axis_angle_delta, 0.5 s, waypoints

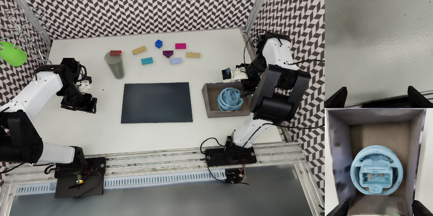R 260 -375 127, -1 19 -98, 100 -2 -1, 82. L 217 281 103, -1 0 -100, -26 -97 0, 83. Camera -182 -31 836, 46 -1 -89, -7 -100 -2

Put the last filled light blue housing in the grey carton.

right position: -0.8 -1.5 1.9; rotation: -0.78 0.47 0.41 1.2; gripper: 8.3
left position: 0.0 0.0 0.0; gripper: 8.3
